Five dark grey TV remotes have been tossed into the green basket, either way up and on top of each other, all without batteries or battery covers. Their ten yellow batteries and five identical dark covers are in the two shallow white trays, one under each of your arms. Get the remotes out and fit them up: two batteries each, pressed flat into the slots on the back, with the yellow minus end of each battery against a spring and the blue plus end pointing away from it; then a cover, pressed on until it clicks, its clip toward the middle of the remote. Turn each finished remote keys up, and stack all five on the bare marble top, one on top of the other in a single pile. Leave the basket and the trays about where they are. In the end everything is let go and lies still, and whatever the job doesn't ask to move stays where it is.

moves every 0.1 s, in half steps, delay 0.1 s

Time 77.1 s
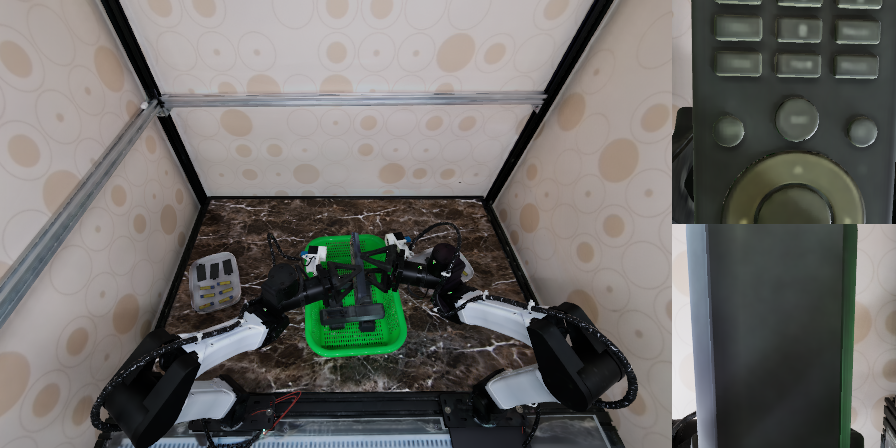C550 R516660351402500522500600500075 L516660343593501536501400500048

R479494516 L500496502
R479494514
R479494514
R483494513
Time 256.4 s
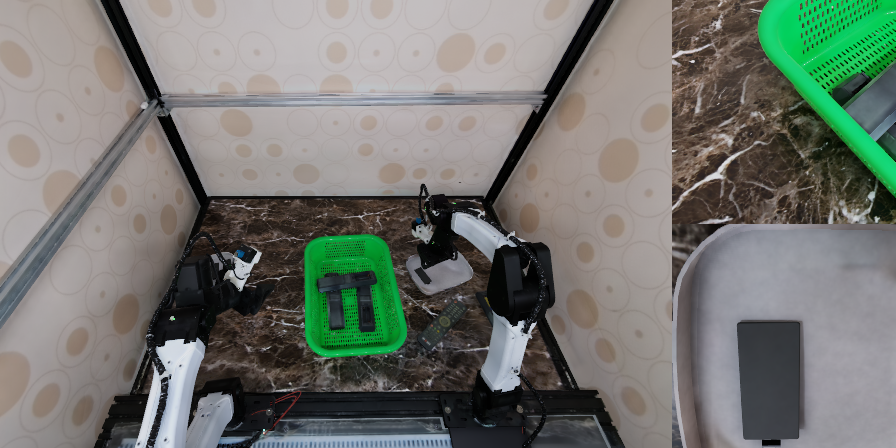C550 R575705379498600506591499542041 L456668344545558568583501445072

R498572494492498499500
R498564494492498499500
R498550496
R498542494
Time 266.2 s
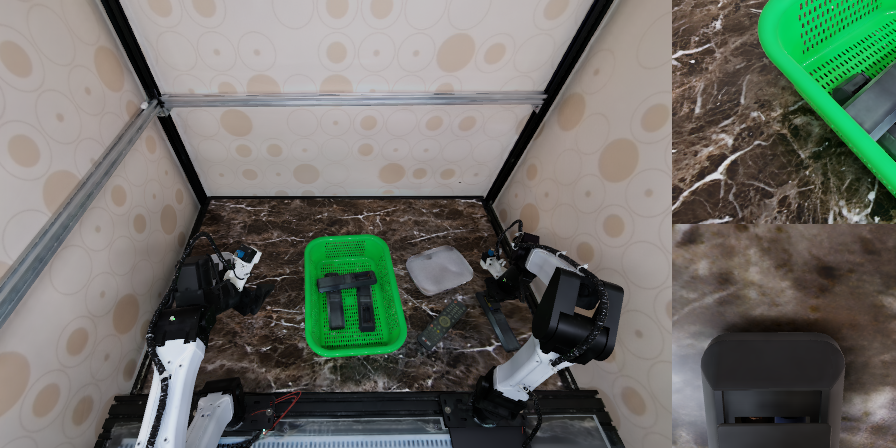C550 R621713354499600508598500519027 L456668344545558568583501445072

R498522496494502502500
R498520494494502502500
R500516494494502502500
R500516494494502502500
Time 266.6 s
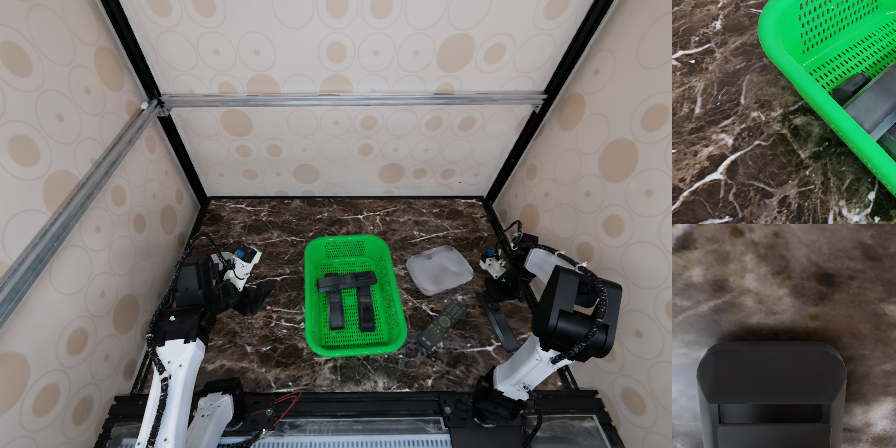C550 R621714354499600507598500519027 L456668344545558568583501445072

R500516494494502502500
R498516494
R500512496
R500506496
R500506496
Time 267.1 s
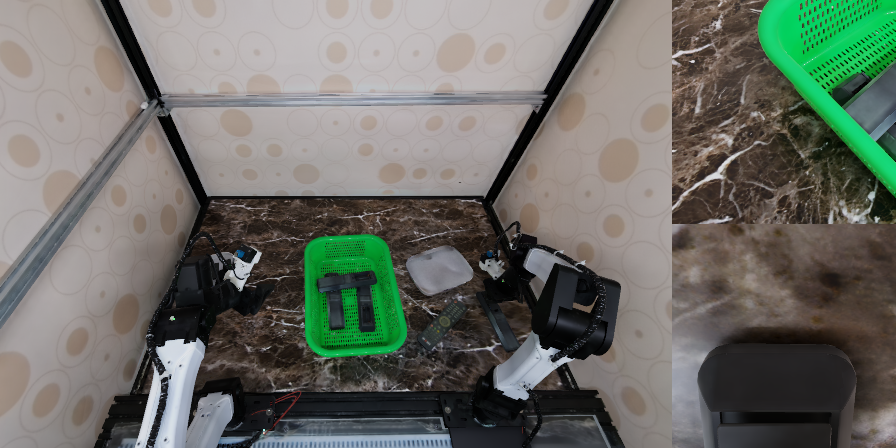C550 R620715354498600506598501519027 L456668344545558568583501445072

R500504496
R500504496
R500502496
hold
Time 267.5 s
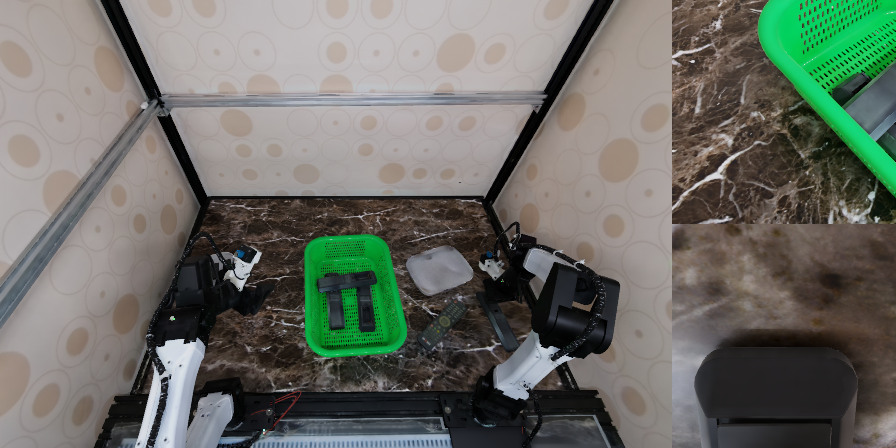C550 R620716354498600506598501518027 L456668344545558568583501445072

hold
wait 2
R500500498500500500514
R500500498500500500510
R500500498500500500506
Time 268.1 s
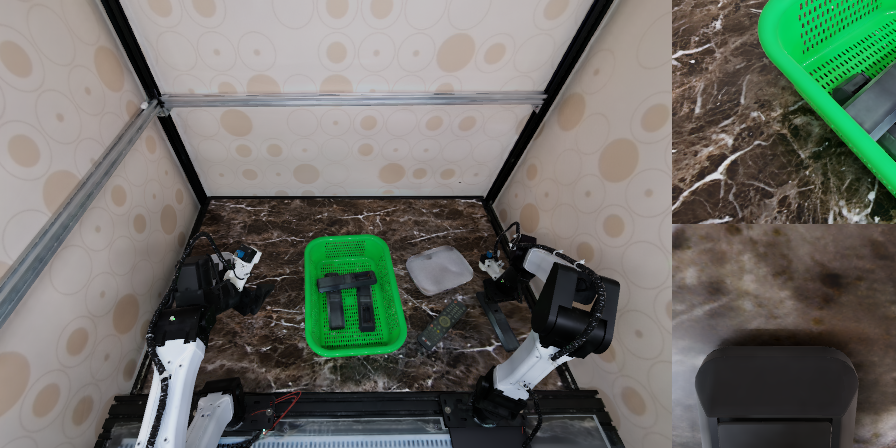C550 R621716354498600505598501518039 L456668344545558568583501445072

hold
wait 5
R498492500
R498482500
R500468496500500496500
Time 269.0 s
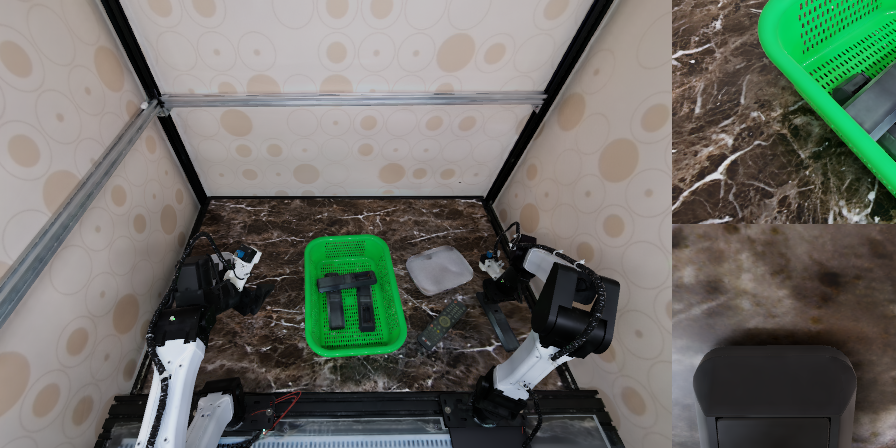C550 R621716354498600505598501518038 L456668344545558568583501445072

R503452492501500492500
R504452496503500492500
R506458504505500492500
R503478508502500496500
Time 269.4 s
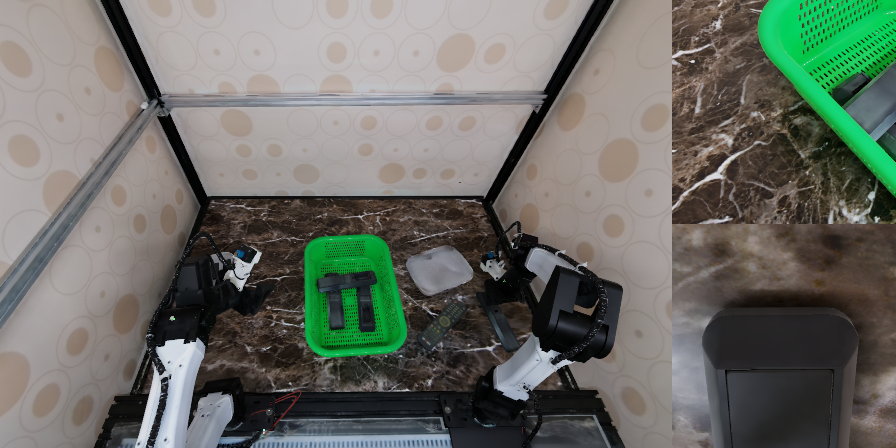C550 R621713352500600504598499518038 L456668344545558568583501445072

R503492508
R501498508498500498471
R501506508498500500471
R501512508496500500486
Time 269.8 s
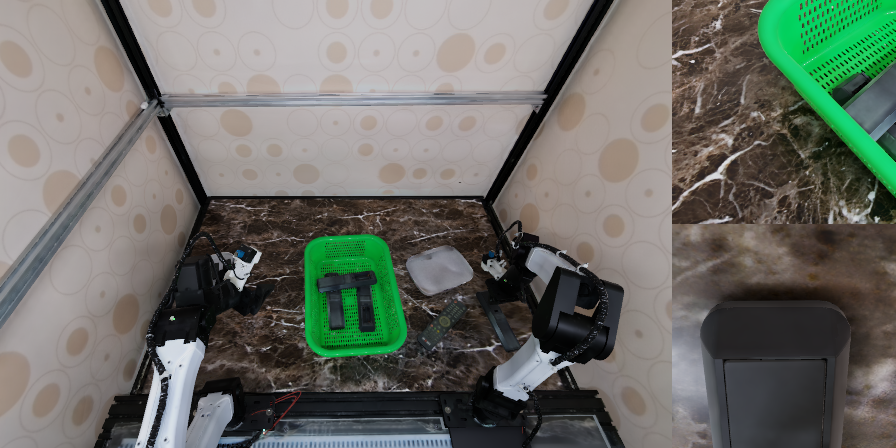C550 R621713351500600503598499518007 L456668344545558568583501445072

R503516510
R503514512498500500500
R503512514
R503508514500500500500
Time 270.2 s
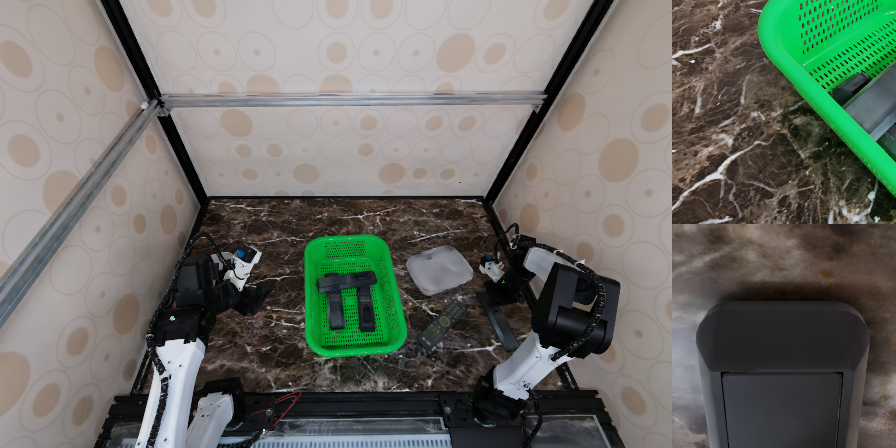C550 R621716350499600499598501518007 L456668344545558568583501445072

R503506514
R501514508496500500500
R500520504496500502500
R498524502494500502500
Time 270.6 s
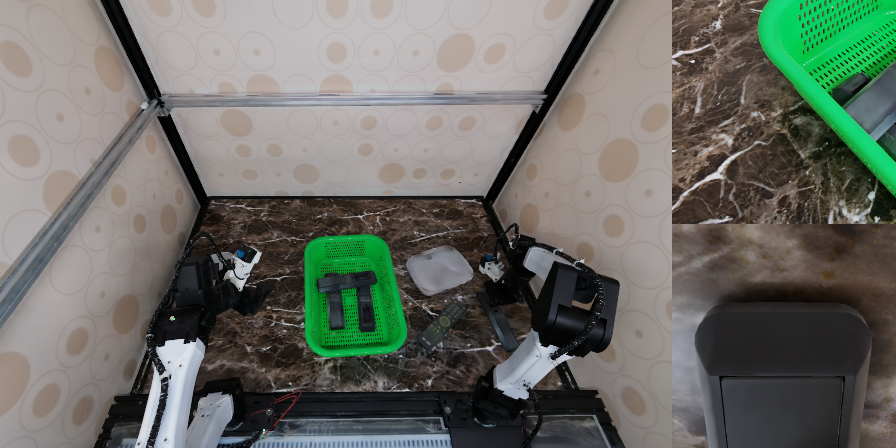C550 R621716350499600498598502518007 L456668344545558568583501445072

R498524502494500502500
R498530498492500503500
R496534496490500503500
R495538492490500503500
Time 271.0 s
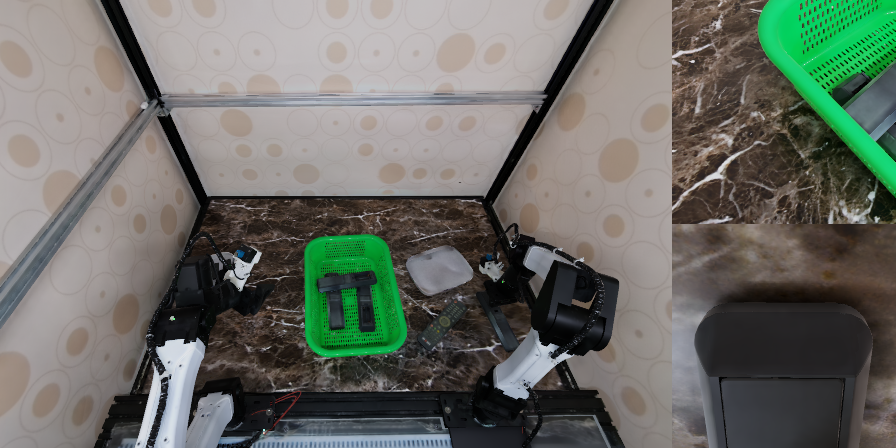C550 R621716350498600497598502518007 L456668344545558568583501445072

R493542489488500505500
R493542489490500503500
R493542489490500503500
R493542489490500503500
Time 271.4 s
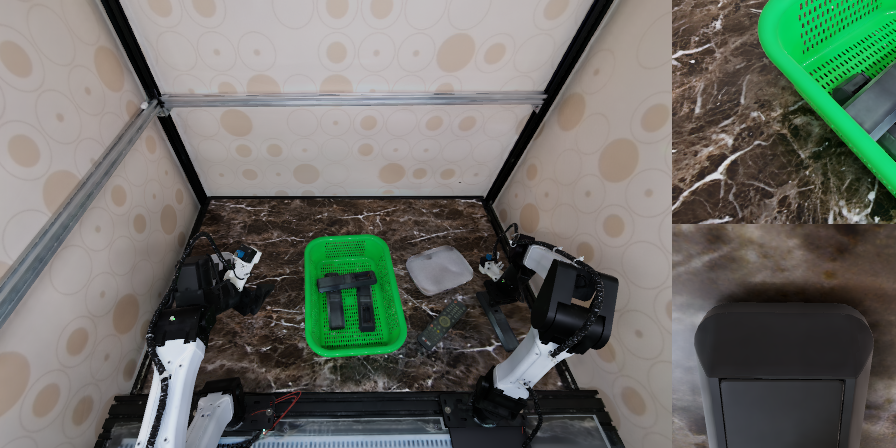C550 R621716350498600497598503518007 L456668344545558568583501445072

R493542489490500503500
R493542489490500503500
R493542489490500503500
R493542489490500503500
R495542490490500503500
R495526492494500502500
R496510494496500502500
R498496496500500500500
R500480498502500498500
R500468500
R500454500
R502458500506500498540
R504464502508500497540
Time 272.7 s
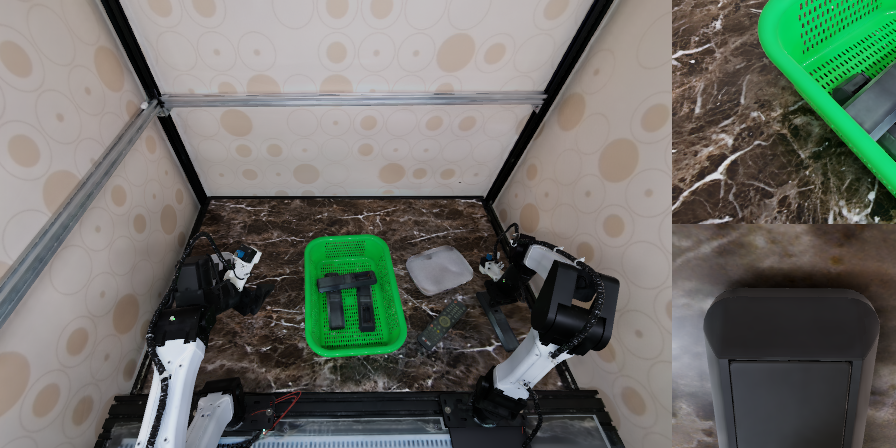C550 R620713350498600496598503518026 L456668344545558568583501445072

R506474498512502495540
R505484492515502493530
R505490490515502493521
R508490497515502493507
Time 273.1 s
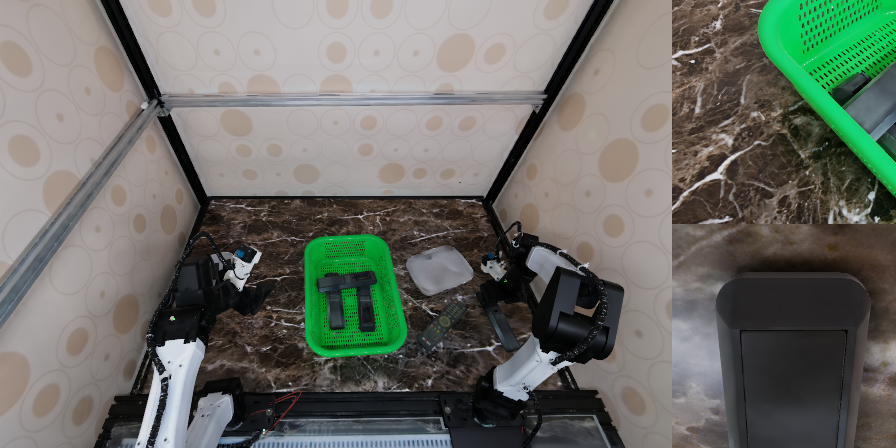C550 R620712348499600500598501518076 L456668344545558568583501445072

R512500507510502495500
R511510509508500497500
R509524509
R508532505502500498500
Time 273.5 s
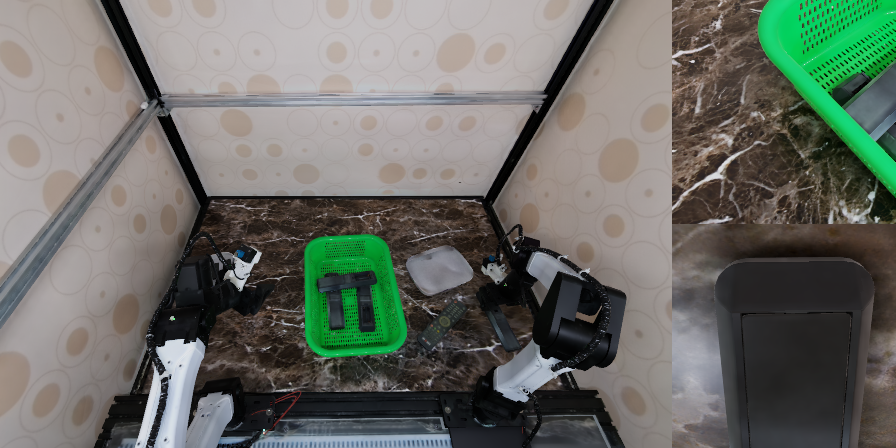C550 R620713348501600503598499518077 L456668344545558568583501445072

R506534506498500500500
R506530506
R508524507
R506520504498500500500
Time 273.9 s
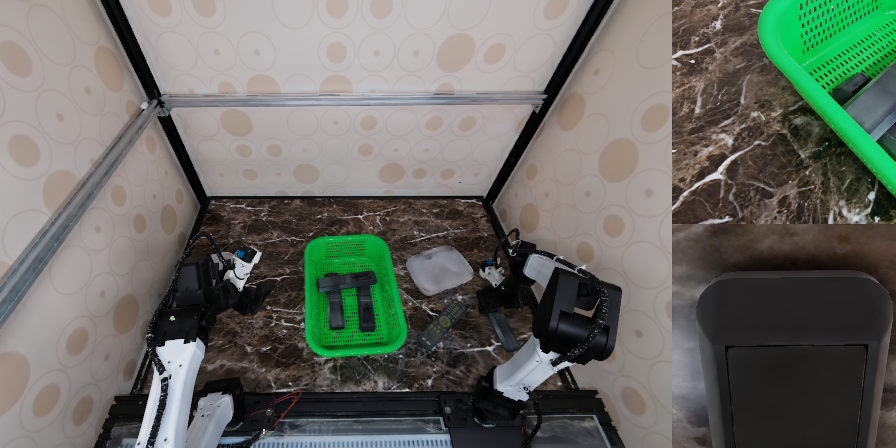C550 R620718348500600502598500518077 L456668344545558568583501445072

R506522502
R504524502496500502500
R504516502
R504514500
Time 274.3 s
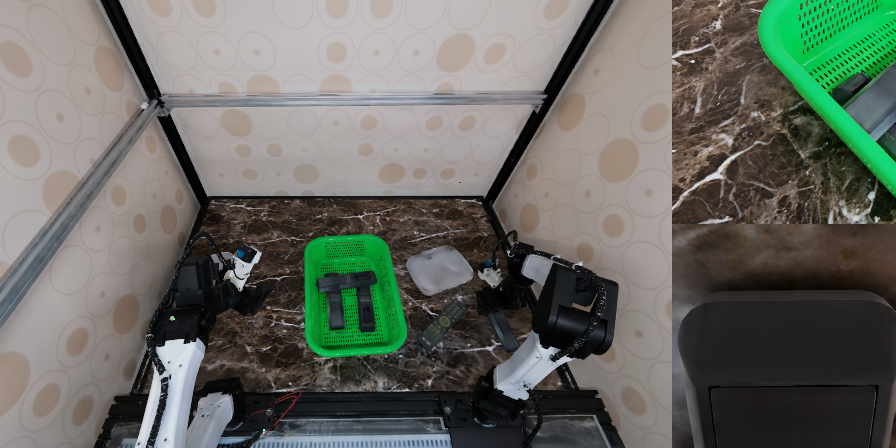C550 R620721348499600500598501518077 L456668344545558568583501445072

R504510502
R504510500
R504510500
R504508498
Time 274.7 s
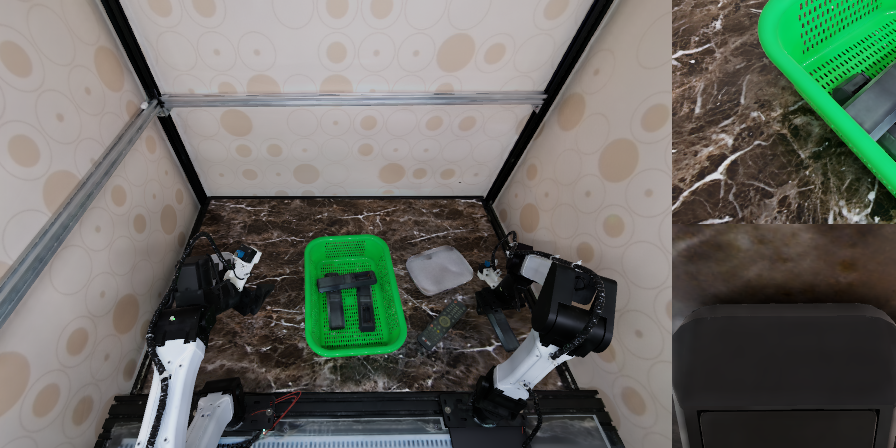C550 R621721348499600500598501518077 L456668344545558568583501445072

R504506498
R502506498
R502506498
R502506498
R504506498
R502506498
R500506500
R500506500498500500460
R500506498498500500460
R498506498498500502460
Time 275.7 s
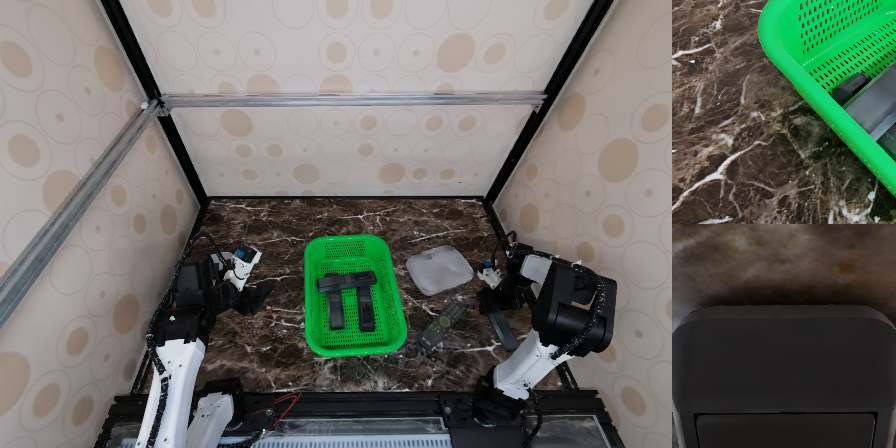C550 R621721349499600500598501518048 L456668344545558568583501445072

R498506498498500500460
R500506498498500500460
R500506498498500500460
R500506498
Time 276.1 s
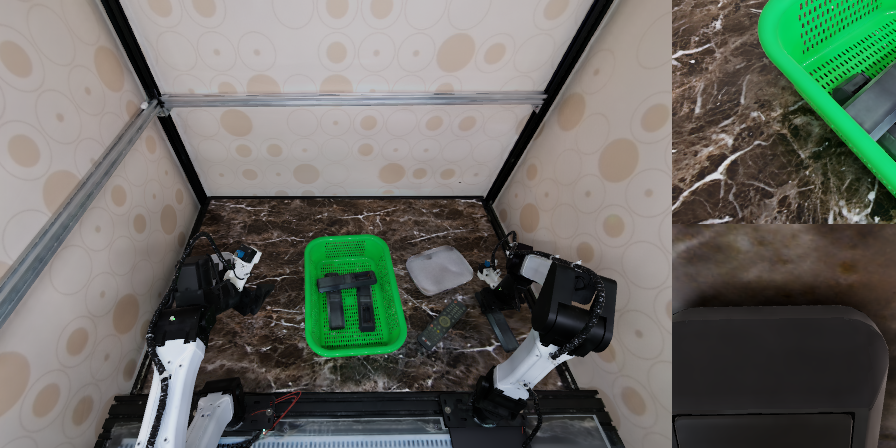C550 R621721349499600500598501518048 L456668344545558568583501445072

R500506498
R500506498
R500506498
R500506498
R500506498
R500506498
R500506498
R500494498
R500482498
R500472498
R502462500
R500438500502498500490
R500416504508494499490
R492394503516488497490
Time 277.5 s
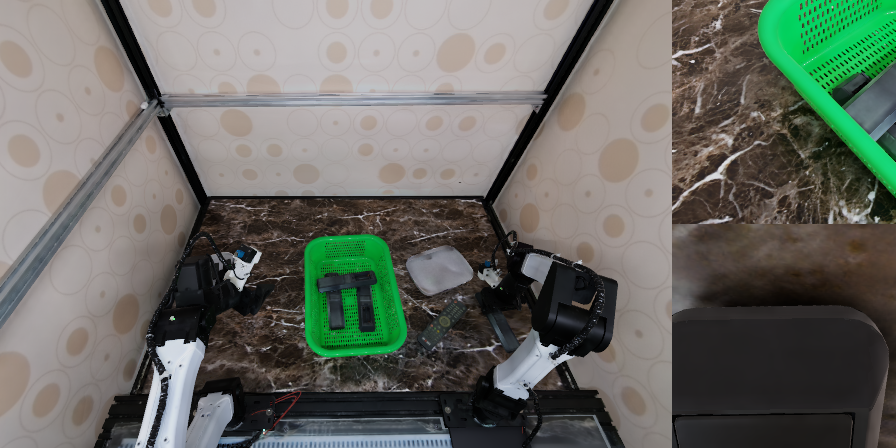C550 R620719348498600498598502518048 L456668344545558568583501445072

R482378505524484498490
R480396503522486500490
R470402504526480502490
R460404503530476502490
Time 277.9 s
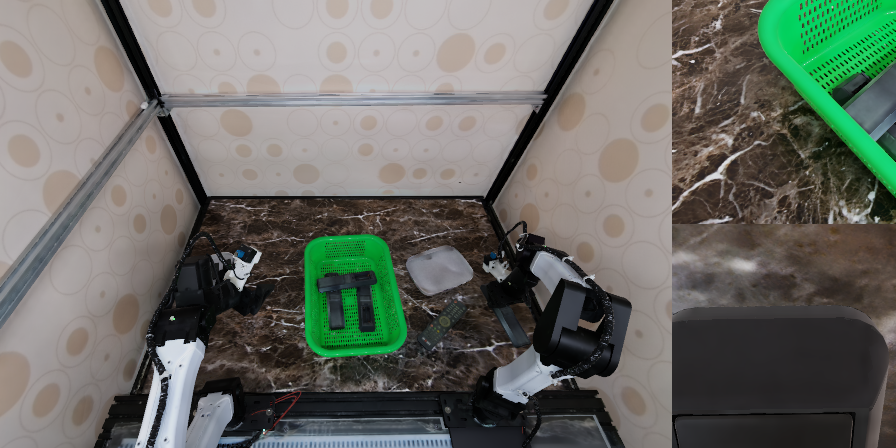C550 R619706347501600507597498524048 L456668344545558568583501445072

R460414505528476502490
R453406507532472502490 L502500500498498496500
R448408502534470504490 L504500500496498494500
R454420503530474504490 L506500500496498494500
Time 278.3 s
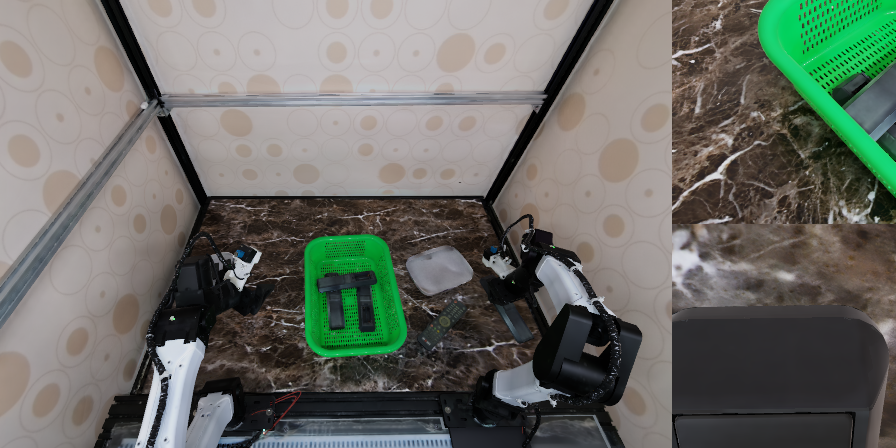C550 R615695347499598519594494534048 L456668344545558568584500445072

R452410504534472504490 L512498503493496485500
R448406504534470506490 L520496503490496477500
R454414505530472506490 L520496503490496477500
R449402508536470505490 L528494504486496471500
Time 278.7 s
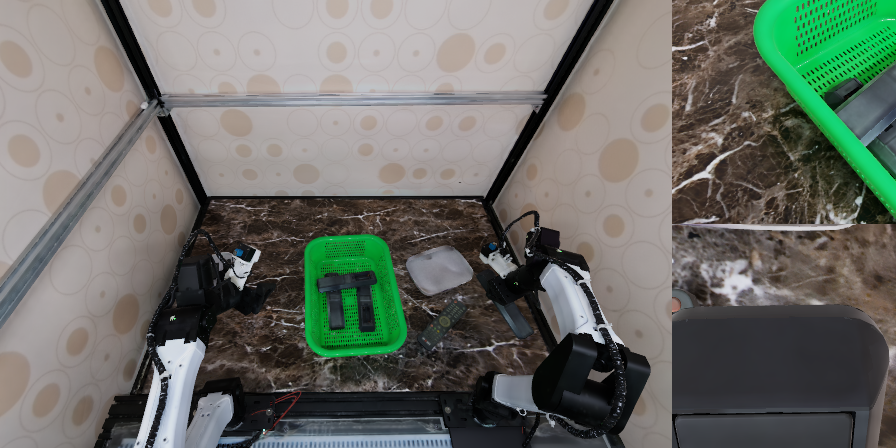C550 R609686347495595530589491544048 L457668344547557567585492447072

R447394510540468505490 L534494504482494467500
R451404508536470505490 L530492504484494469500
R449396506540468507490 L532492506480494466500
R445394506540466507490 L532492506479492462500
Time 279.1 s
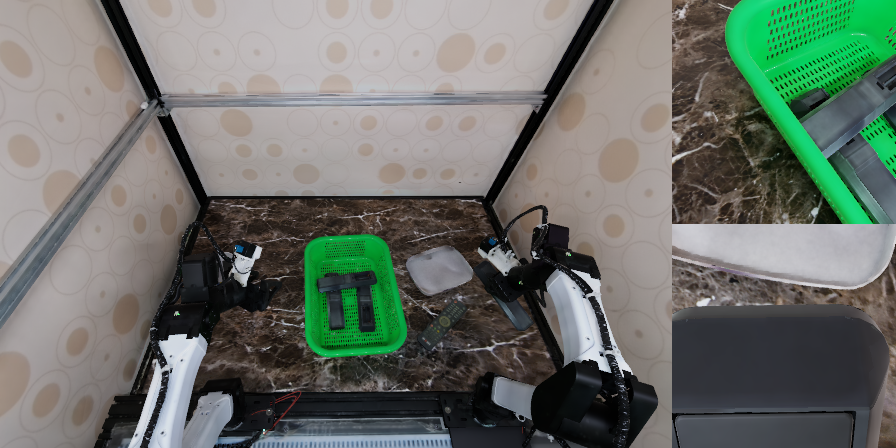C550 R604677347489591540584486553048 L461668344552556564584476452072

R450404504536470507490 L532490506480494466500
R438400503541466509490 L534488506479494464500
R428402501543462509490 L538488507475492462500
R408410499549458512490 L542484507471492458500
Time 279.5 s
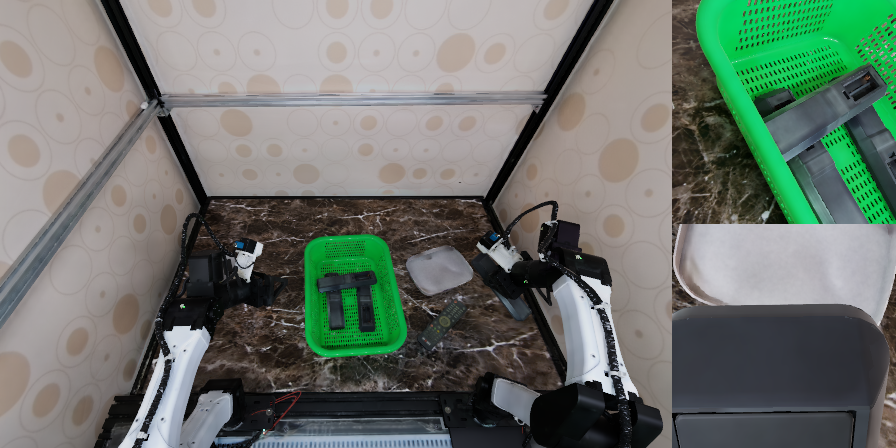C550 R598668348481585550577482562048 L465669345559556558581457459072

R396416498551456512490 L544482507467492455500
R390432500553456512490 L544482507467492457500
R390450502549458514490 L544478507467492457500
R417458506541470513490 L533474508476494466500
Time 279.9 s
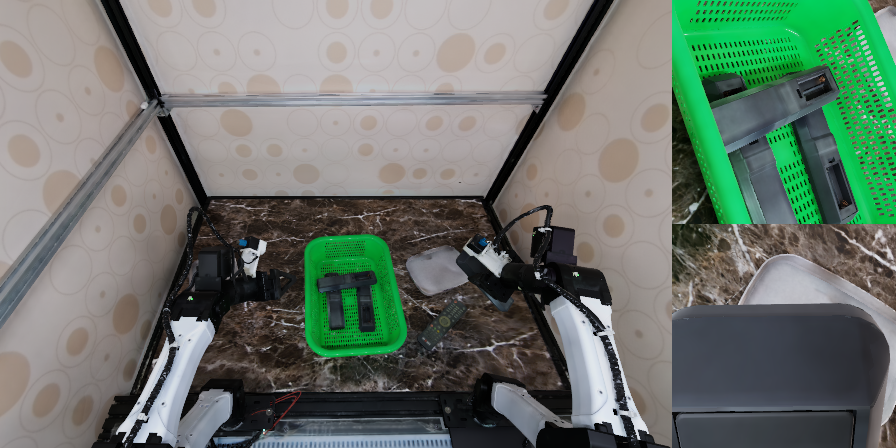C550 R583662346466574558562472573048 L471670345567554551572436473072

R419454510543474515490 L531474510476494468500
R415450512547472515490 L533474508474494468500
R423450508543476515490 L532476506480496472500
R421444510545474517490 L532478506476496472500
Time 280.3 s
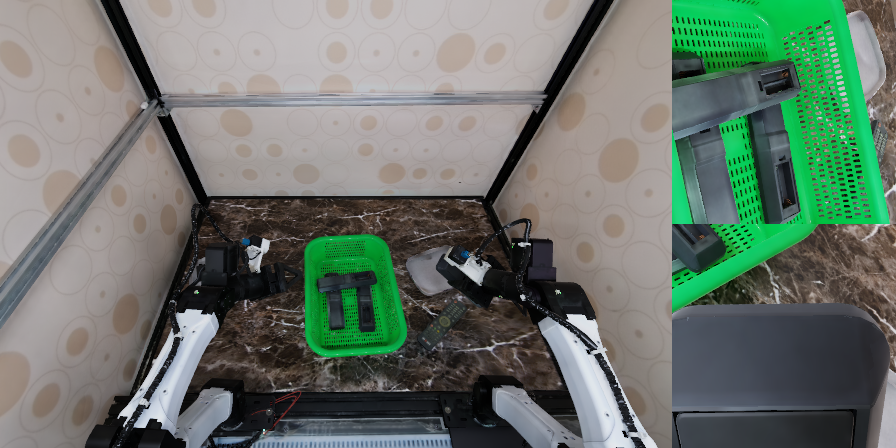C550 R571664345454566559552466578048 L476669346572551546563424486072

R415442512547474519490 L533478508472496470500
R423444508543476517490 L529480508476498474500
R421440506545476519490 L531478508474498474500
R419434510549476522490 L536476507470496472500
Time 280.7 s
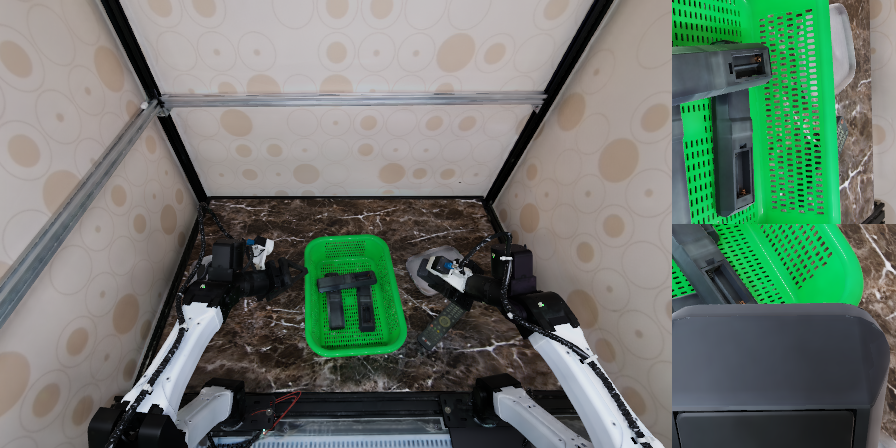C550 R560664345443558559543460581048 L480669346577549541554416499072

R431436509545480519490 L532476506476498476500
R425434509547478521490 L532478506472498476500
R421430510550476524490 L534478506468496474500
R431434509546480523490 L530480506474498478500
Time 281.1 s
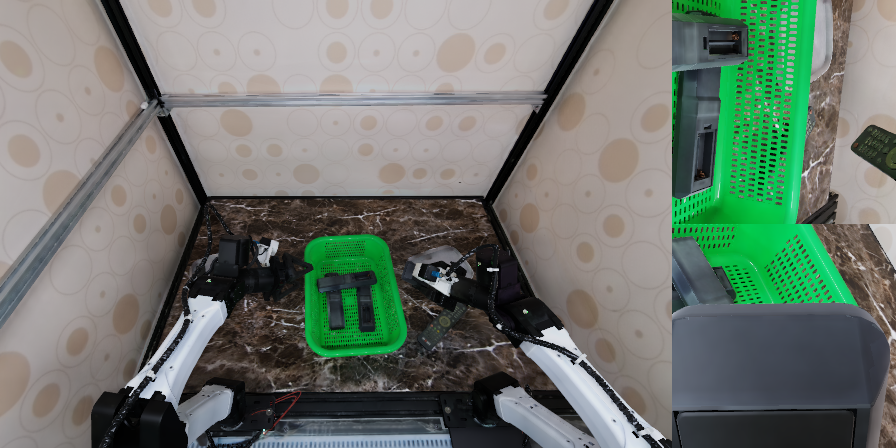C550 R548665344433547557534452581048 L484668347581547535545412514072

R425436509546478525490 L532482506470498478500
R419432508550476528490 L534480506466498475500
R429432505546478525490 L530478506471500480500
R426434503546476527490 L532480504469500480500
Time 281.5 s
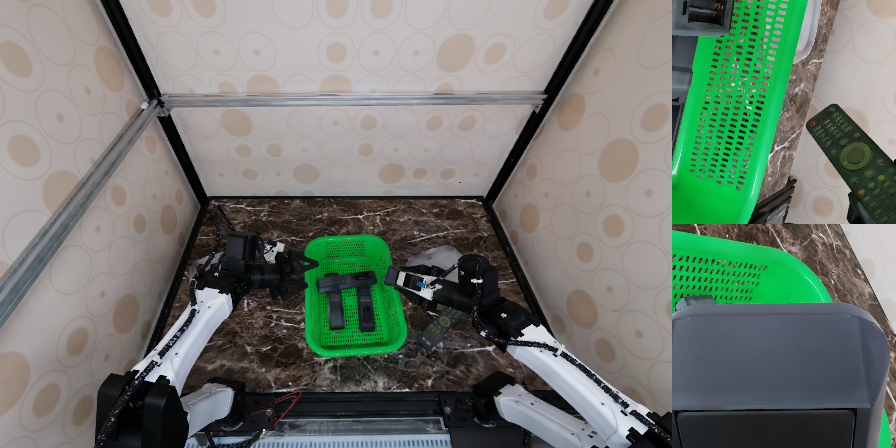C550 R537668344423538552526445580048 L488668347585544529536412530072

R422430502552474532490 L534480504466500477500
R428432499548474530490 L530482504471500480500
R424434494548472532490 L532484504467500482500
R418424494554470536490 L536482505465500481500
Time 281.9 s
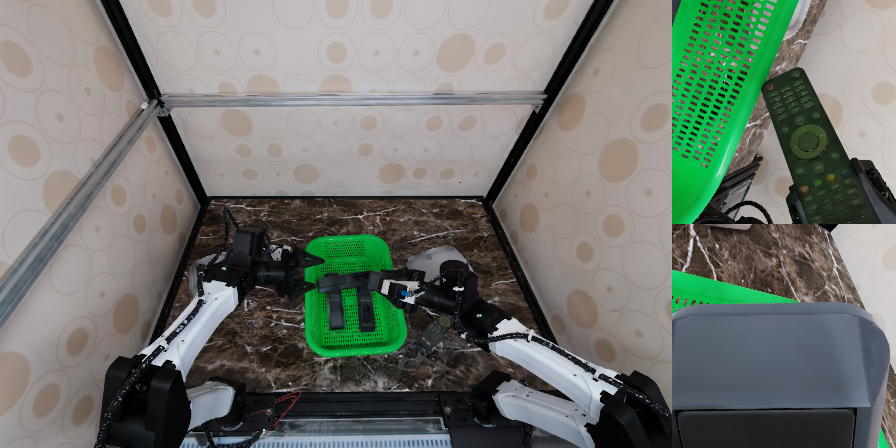C550 R527670345417529547522439576048 L492668348588542524528415545072

R429428489548472534490 L532482506471500484500
R433430487548472534490 L538488507473500486500
R435418487550472536490 L546494507475500488500
R439416485548474536490 L559500510483502491500
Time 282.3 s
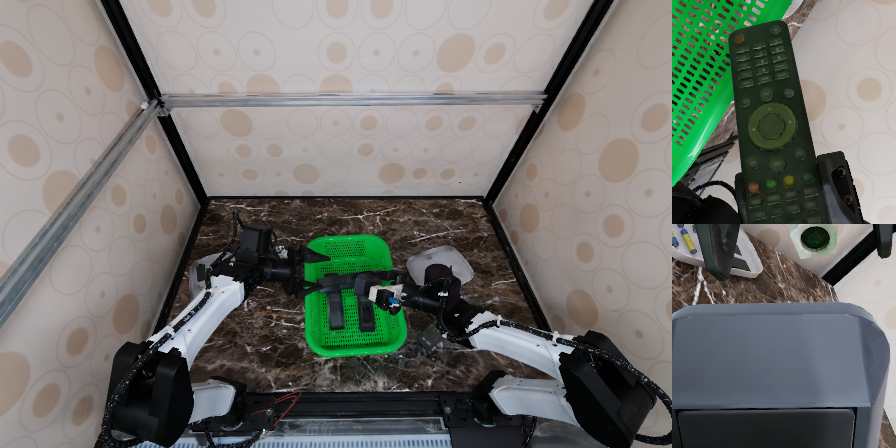C550 R517673345410518539517432572048 L498668348590540518523421557072

R451420484542478531490 L565506515488500493500
R471410486538484529490 L563508521496498496500
R483410487532490526490 L554508524500494496500
R489416489526492522490 L544508525502494498500
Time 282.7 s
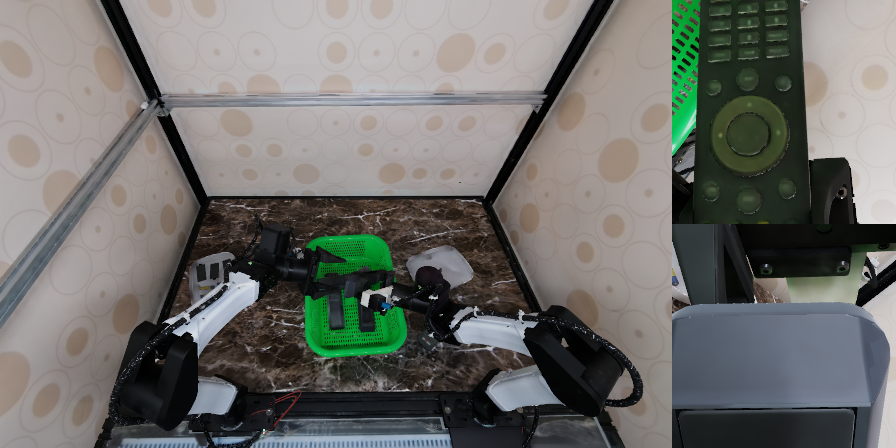C550 R512673345406510534516428567048 L508670348592538512523424561072

R491426489523494520490 L528504522502492498500
R493432489521494518490 L523508520502494498500
R493434489519494515490 L521508518502494498500
R495440492517494515490 L523512514
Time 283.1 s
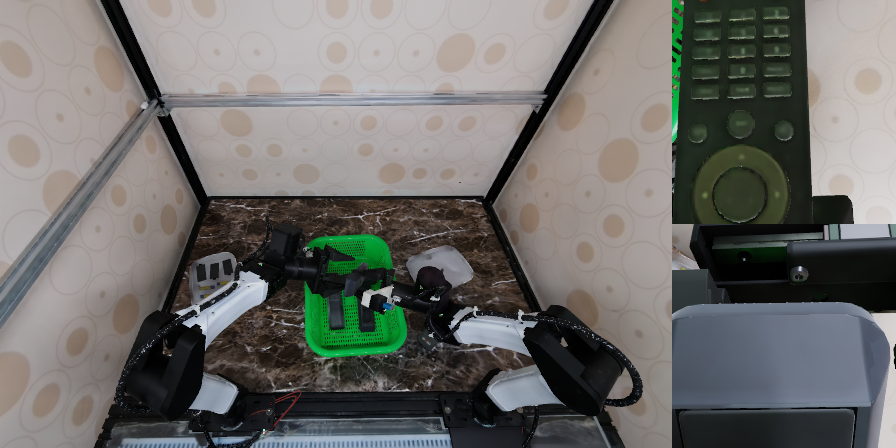C550 R511670344406506533517426565048 L512670350592537514521423560072

R496448494515496513490 L521514512
R498454498511498511490 L519514509
R498464498510498507490 L522514506
R500484500 L519514509
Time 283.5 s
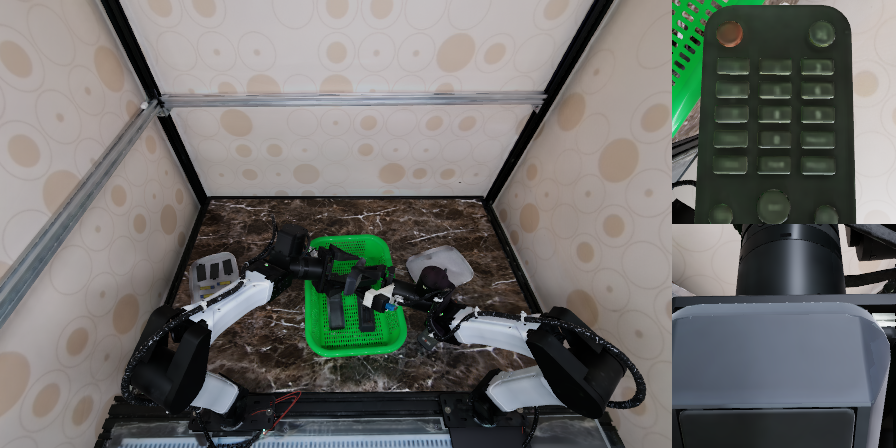C550 R510663344405499531521423560048 L515671351592536515521423560072

R500506502 L513512509
R500516502494502496490 L509508509
R500518504494502496490 L505506508
R500516504494502496490 L503506508
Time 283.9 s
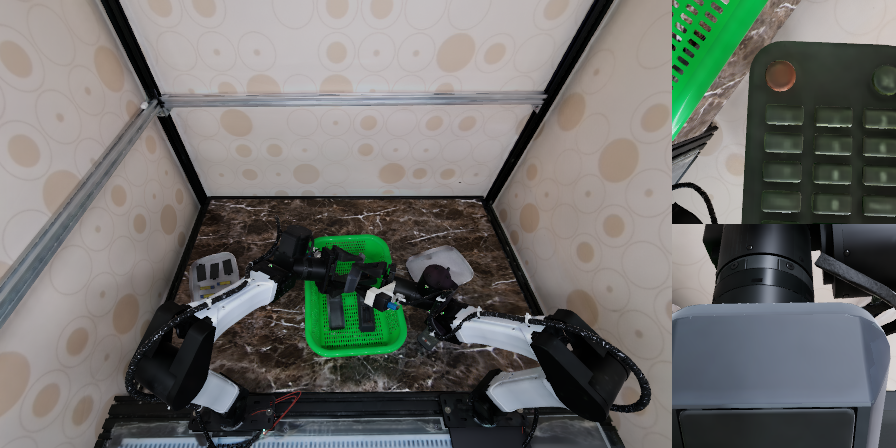C550 R510661343405497530521422559048 L516672351592536515521423560072

R500516504494502496490 L504506506
R500516502496502496490 L504506506
R500514502 L502506504
R500510502 L502502504
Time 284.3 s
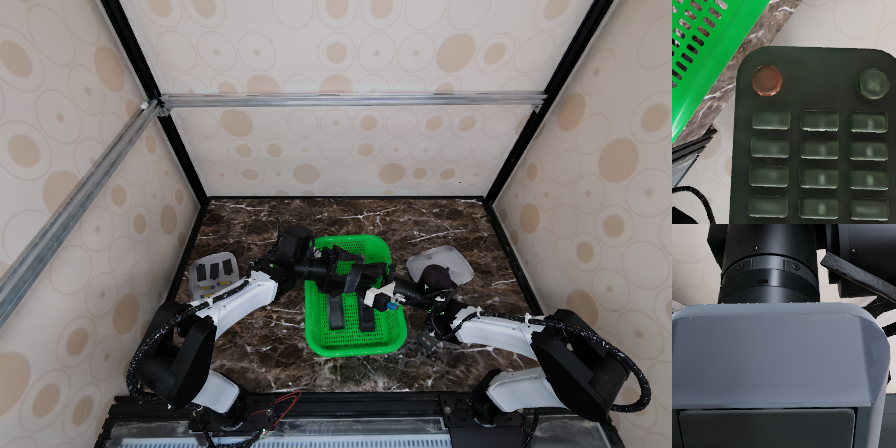C550 R510662343405498530520422560048 L517673352592537516521423560072

R502510502
R502508502
R502508502
R502506502
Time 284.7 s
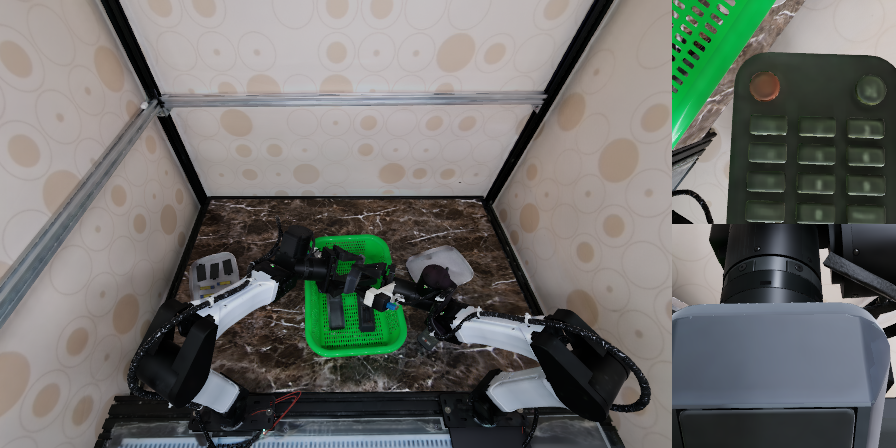C550 R510662343405499530520422560048 L517673352591537516521423560072

R502506500
hold
hold
L502494502
L502490506
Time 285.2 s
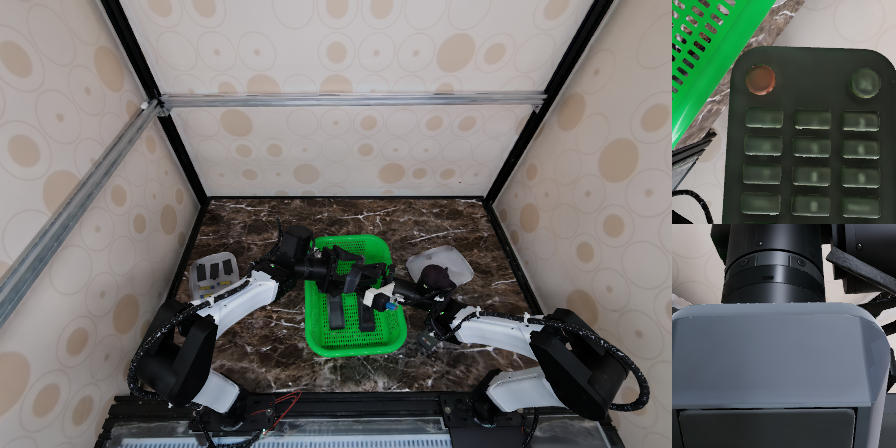C550 R510663343405499531520423560048 L517673352591537516521423560072

L502490506500500498460
L502494504498500500460
L500498500498500500460
L500496500498500500460
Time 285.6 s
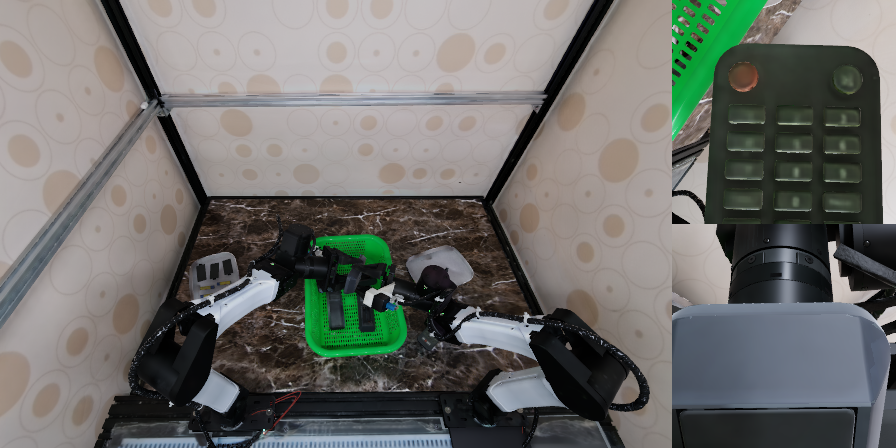C550 R510663344405499531520422560048 L517672353592537516521423560048

L500496500498500500460
L500496500498500500460
hold
hold
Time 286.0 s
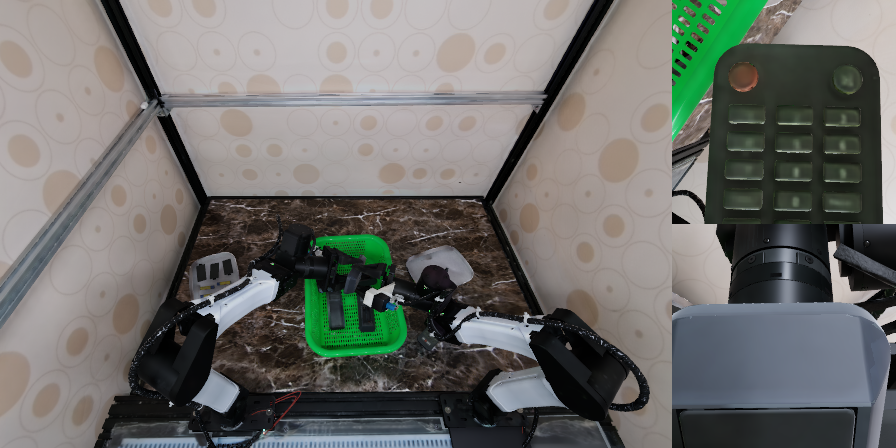C550 R510663344405499531520423560048 L517672353592537516521423560048

hold
hold
hold
hold
